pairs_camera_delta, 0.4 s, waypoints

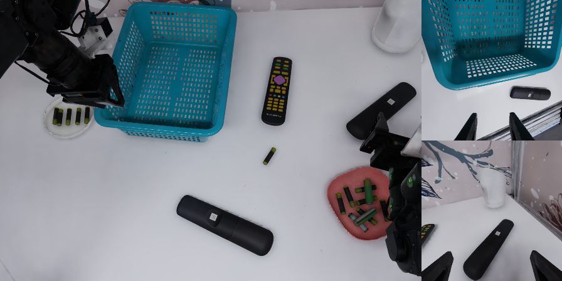R 359 -27 678, 27 -77 59, 96 28 -8, 87. L -178 -69 645, 33 39 86, 93 1 -37, 33. Camera 724, -3 -47 -88

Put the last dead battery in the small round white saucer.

R: position x=+0 y=+0 z=+0 rotation rx=+0.1 ry=+0.0 rz=+0.0 | L: position x=+146 y=+26 z=-28 rotation rx=+10.2 ry=+0.6 rz=+8.9 grip=+1
